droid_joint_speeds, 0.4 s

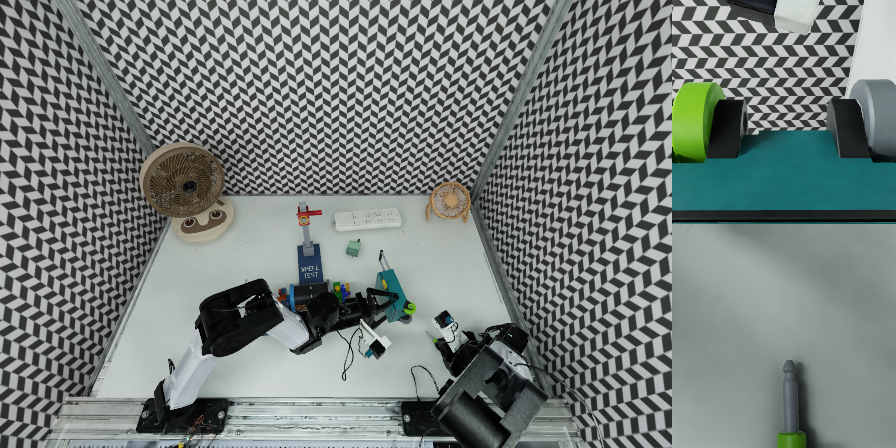R joints -48 67 14 -32 -41 -81, 171 -330 15, 53 38 -76, 58 -81 0, 10. L joints -60 130 55 74 14 91, 237 -192 121, 27 -96 -1, 0 1 -100, 81. Camera -114 -60 871, 64 1 -77, 1 -100 -1

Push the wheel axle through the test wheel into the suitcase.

[0.19, -0.24, 0.49, -0.58, 0.24, 0.50, 1.00, 0.00, 0.00, 0.00, 0.00, 0.00, 0.00, 0.26]
